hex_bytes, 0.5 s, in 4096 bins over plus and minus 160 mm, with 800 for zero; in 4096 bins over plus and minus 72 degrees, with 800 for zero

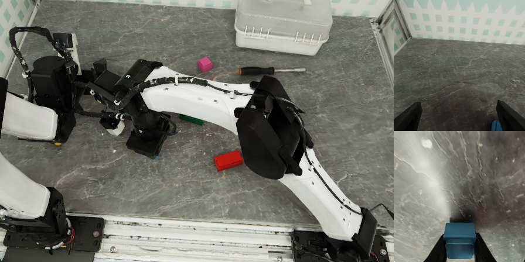R -84 674 337, 2 100 -2, 33 1 94, 31. L -263 603 538, 3 32 95, 100 -6 -1, 92. Camera 700, 3 87 50, 100 -3 0

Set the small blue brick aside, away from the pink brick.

8088058157FA7FD7FCFFF800800800800800800000
